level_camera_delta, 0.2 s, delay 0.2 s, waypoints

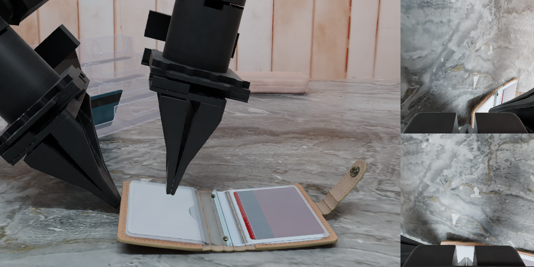R -21 162 405, -24 97 -6, 96 25 9, 0. L -72 171 394, 65 75 7, 75 -66 9, 0. Camera 187, 0 29 96, 100 0 0

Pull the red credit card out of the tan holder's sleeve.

R534483501501500494510 L488485489500500499513
